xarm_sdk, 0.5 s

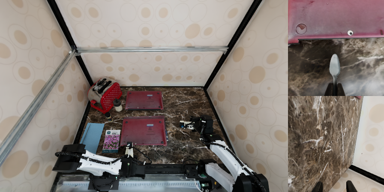R 311 -280 131, 81 7 -58, 57 5 82, 33. L 86 151 45, 57 -2 -82, -3 -100 1, 5. Camera -105 66 907, 63 0 -77, 0 -100 0
right.set_servo_cartesian([311.1, -280.1, 130.7, 125.1, 0.3, 94.9])
right.set_gripper_position(301)
left.set_servo_cartesian([85.7, 151.2, 44.7, 179.5, -34.7, -1.5])
left.set_gripper_position(49)

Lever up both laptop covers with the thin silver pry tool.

right.set_servo_cartesian([311.1, -280.2, 130.8, 125.1, 0.3, 94.8])
right.set_gripper_position(308)
left.set_servo_cartesian([89.2, 185.0, 38.8, 180.0, -35.6, -2.6])
left.set_gripper_position(0)
